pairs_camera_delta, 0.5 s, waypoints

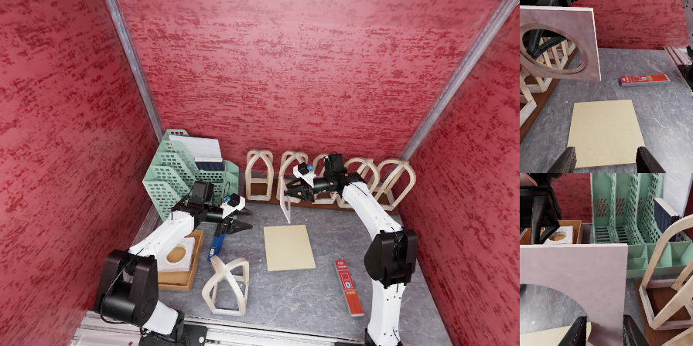R 109 62 815, -94 15 31, 10 -73 67, 26. L -38 161 746, 96 20 22, 0 73 -68, 45. Camera 872, 3 -69 -72

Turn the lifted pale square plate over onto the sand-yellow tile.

R: position x=+5 y=+49 z=+25 rotation rx=-6.7 ry=+12.3 rz=-14.5 grip=-26 | L: position x=-70 y=+45 z=+3 rotation rx=-0.3 ry=-13.9 rz=+12.7 grip=+1
